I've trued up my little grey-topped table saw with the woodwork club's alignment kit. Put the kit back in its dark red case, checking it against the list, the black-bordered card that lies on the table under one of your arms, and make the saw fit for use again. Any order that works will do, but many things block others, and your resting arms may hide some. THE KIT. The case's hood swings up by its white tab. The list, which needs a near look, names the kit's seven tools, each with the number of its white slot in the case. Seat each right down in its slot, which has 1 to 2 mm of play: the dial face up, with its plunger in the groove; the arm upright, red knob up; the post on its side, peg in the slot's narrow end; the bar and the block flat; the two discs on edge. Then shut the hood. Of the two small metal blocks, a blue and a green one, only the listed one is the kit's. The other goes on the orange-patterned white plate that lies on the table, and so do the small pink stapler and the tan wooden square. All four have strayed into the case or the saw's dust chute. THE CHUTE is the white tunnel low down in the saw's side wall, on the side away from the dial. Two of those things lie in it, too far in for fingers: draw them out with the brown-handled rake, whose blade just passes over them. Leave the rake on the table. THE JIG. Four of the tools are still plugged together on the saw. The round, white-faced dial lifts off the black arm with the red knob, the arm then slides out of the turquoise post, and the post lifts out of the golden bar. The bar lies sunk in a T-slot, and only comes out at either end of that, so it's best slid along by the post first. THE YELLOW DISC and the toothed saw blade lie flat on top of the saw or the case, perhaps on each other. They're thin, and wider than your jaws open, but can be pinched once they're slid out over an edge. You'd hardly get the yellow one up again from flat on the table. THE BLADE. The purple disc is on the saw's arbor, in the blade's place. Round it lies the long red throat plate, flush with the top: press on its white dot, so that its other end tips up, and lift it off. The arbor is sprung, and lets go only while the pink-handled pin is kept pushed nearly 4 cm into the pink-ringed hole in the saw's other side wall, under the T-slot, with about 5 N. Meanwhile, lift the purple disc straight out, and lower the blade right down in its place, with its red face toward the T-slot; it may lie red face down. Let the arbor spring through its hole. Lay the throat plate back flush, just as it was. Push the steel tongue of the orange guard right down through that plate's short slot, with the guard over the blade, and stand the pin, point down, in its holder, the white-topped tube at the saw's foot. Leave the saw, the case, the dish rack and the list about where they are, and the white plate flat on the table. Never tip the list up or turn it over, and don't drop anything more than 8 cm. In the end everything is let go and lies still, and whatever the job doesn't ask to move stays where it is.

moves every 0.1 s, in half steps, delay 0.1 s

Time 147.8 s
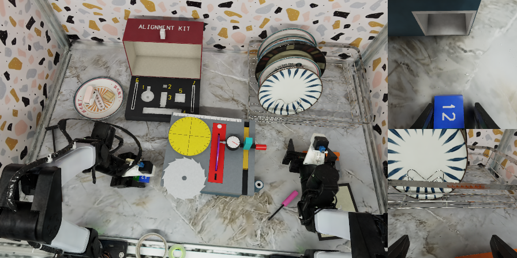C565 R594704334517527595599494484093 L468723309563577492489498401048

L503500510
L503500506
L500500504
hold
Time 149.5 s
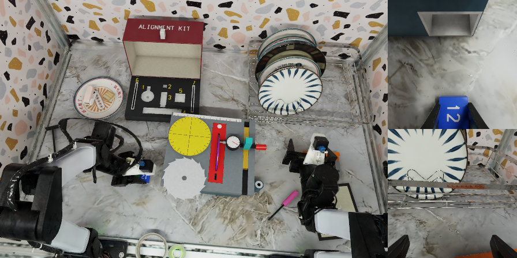C565 R594704334517527595599494484093 L468723309564577492490498401032

L498430498494494503490
L486422547500476504490
L476424585503460506490
L456436631505442508490
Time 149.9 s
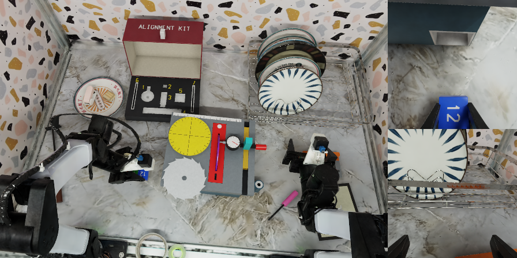C565 R594704334517527595599494484093 L468714312564577494495496400032

L434452661507430509490
L417474670505426510490
L407488673505424510490
L397492670507426507490
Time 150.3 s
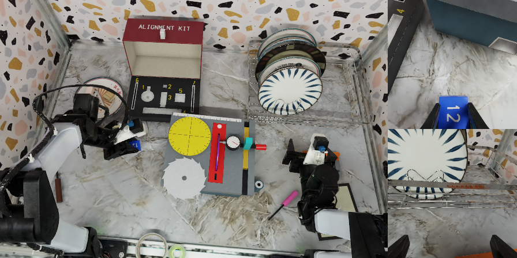C565 R594704334517527595599494484093 L460707333561578514527497404032

L389490669511426505490
L384494659512430505490
L381496651514434505490
L388500633514442505490
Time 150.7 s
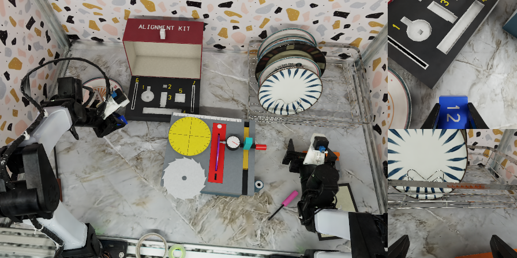C565 R594704334517527595599494484093 L446708355553578533558495419032

L393502622516448505490
L403510605517456507490
L410516595517464507490
L430524573515476509490
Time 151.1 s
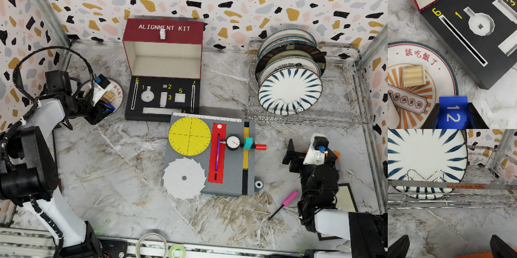C565 R594704334517527595599494484093 L433713369545577545575494434032

L445526557515484511490
L462522542513490511490
L469518535513494513490
L474520524509494511490
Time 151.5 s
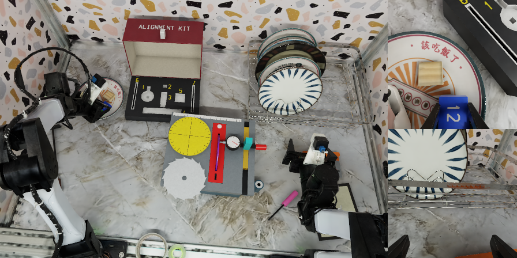C565 R594704334517527595599494484093 L429719373543576548579494439032

L475524516505494510490
L477520512503494510490
L477516508503494510490
L478514506503494510490
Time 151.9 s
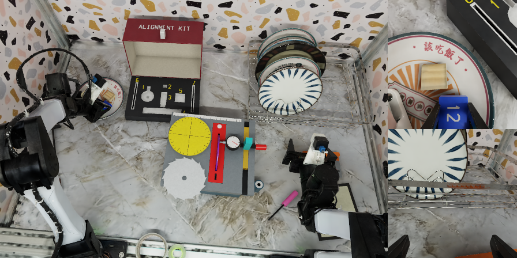C565 R594704334517527595599494484093 L428721375543576549579495439032

L478512506503494510490
L478510506503494510490
L478510506501494510490
L478508506501494508490
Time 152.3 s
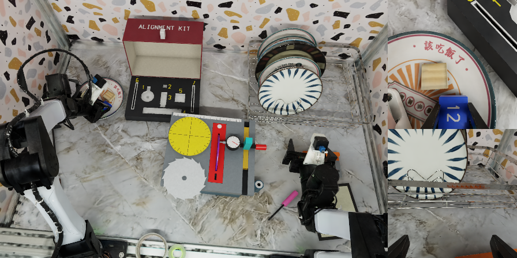C565 R594704334517527595599494484093 L428721375542576550579496439032

L482506506501496506490
L488506505
L494504503
hold
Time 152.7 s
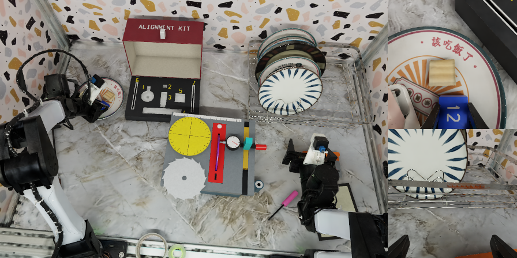C565 R594704334517527595599494484093 L425722375539577551581499441032

hold
hold
L500502500500500500514
L500502500500500500510
L500502500500500500509
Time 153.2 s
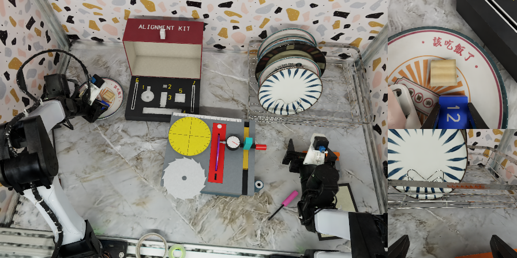C565 R594704334517527595599494484093 L425722376538577552581499441037

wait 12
L503486486496502498500
L501472472492504499500
L500452458492508501500
L501434446492514503500
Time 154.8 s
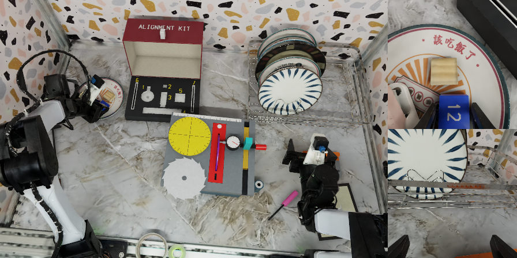C565 R594704334517527595599494484093 L425722374538578550581498441042

L519424422495530511500
L537420404499546516500
L565436376498564518507
L581454352496578520507
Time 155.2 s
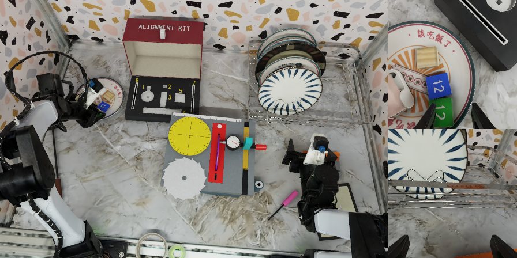C565 R594704334517527595599494484093 L426714364540581543573500431043

L592474341493584517500
L593482335493588515500
L584488338495586512500
L578492340497584508500
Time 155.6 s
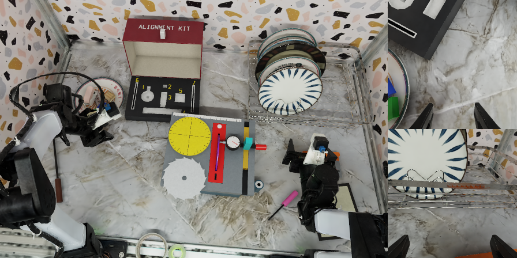C565 R594704334517527595599494484093 L439711342546586523541503409048

L567498355497576506500
L557504372498566504500
L549514397498552502500
L544524416498542500500
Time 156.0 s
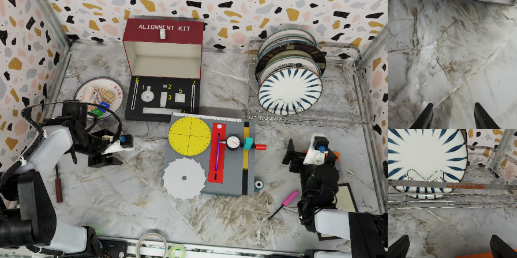C565 R594704334517527595599494484093 L450712322549587505505503400048

L535524439494528501500
L526522457494516501500
L514508479496508500500
L507502487
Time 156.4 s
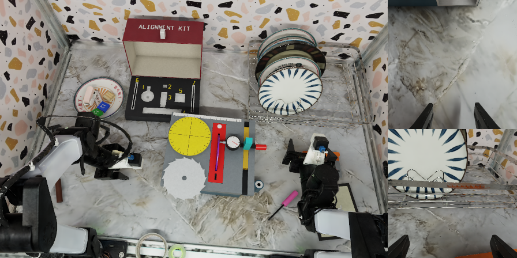C565 R594704334517527595599494484093 L456717313549587496491500400048

L503498492
L501498490
L501496490
L503496488
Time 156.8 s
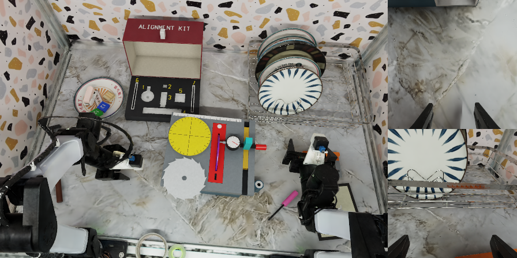C565 R594704334517527595599494484093 L456717313549587496490501400048

L501496488
L501496490
L501498490
L499498494
hold
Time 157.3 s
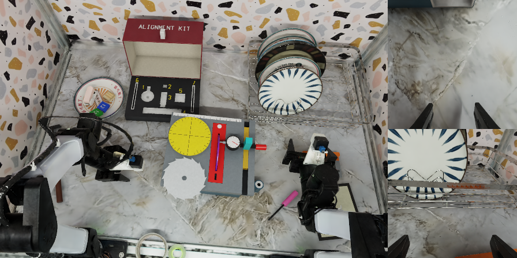C565 R594704334517527595599494484093 L456717312549587494490499401048

hold
hold
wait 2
L496478496492492503500
L491460493484484503500
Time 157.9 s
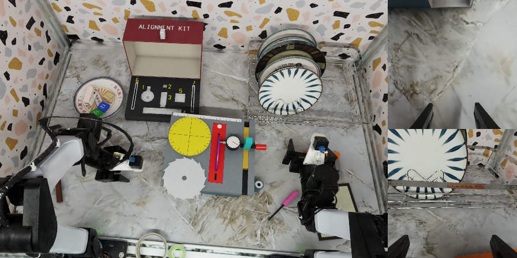C565 R594704334517527595599494484093 L456717311549587493490498401048

L475438532479466508500
L461422576477452510500
L440430614475438514500
L427450623471432515500
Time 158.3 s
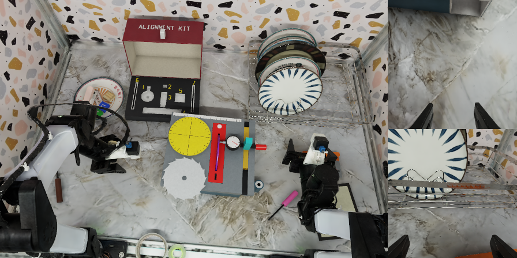C565 R594704334517527595599494484093 L453706319547588496503494400048

L415474620467428513500
L409486621469426513500
L398500620471424511500
L394512618471424511500
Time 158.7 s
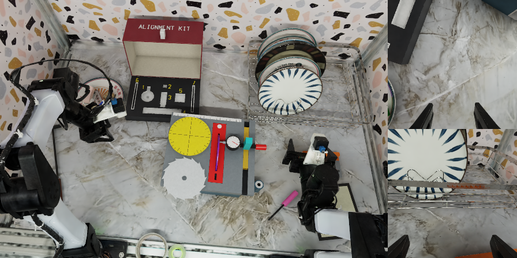C565 R594704334517527595599494484093 L440701341542591502536485408048

L395528608475430510500
L401540599479436508500
L421554578482450506500
L436560566486460505500
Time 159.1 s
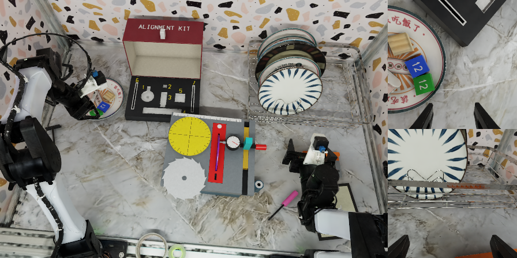C565 R594704334517527595599494484093 L424704359537593506564479426048

L463558539490476503500
L482550524492488501500
L489532515496492500500
L490522517500494502500
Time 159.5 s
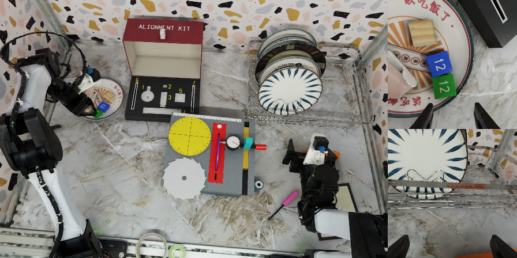C565 R594704334517527595599494484093 L420711364536593504571475434048

L490514517502494502500
L490512517502494502500
L490512517502494502500
L490512517502494502500
L489512515
